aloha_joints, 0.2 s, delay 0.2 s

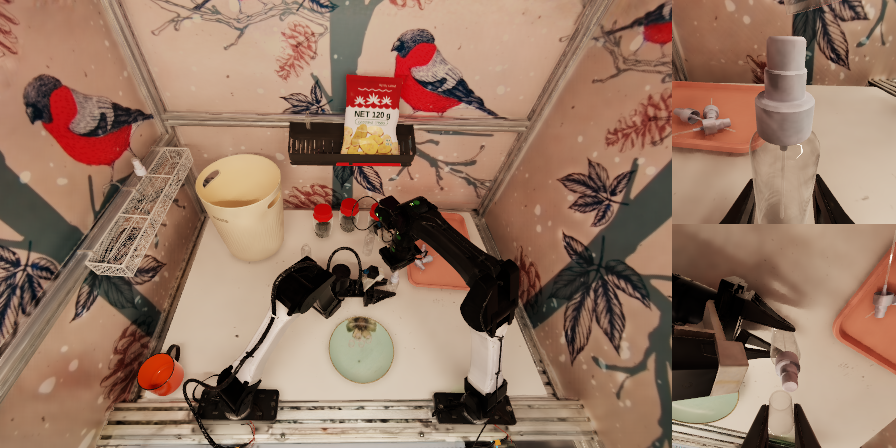R joints 31 115 111 -85 2 3, 331 -114 173, 2 -3 -100, 48 -88 4, 16. L joints -38 144 64 77 49 3, 333 -118 46, 6 -100 -5, -100 -6 -1, 36. Camera -153 78 916, 66 -1 -75, 1 -100 3
[-0.660, 2.514, 1.125, 1.347, 0.849, 0.050, 0.38, 0.545, 2.011, 1.939, -1.482, 0.043, 0.047, 0.17]

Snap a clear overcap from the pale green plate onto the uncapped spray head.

[-0.660, 2.514, 1.125, 1.347, 0.849, 0.050, 0.15, 0.513, 2.075, 2.039, -1.536, 0.003, 0.007, 0.01]
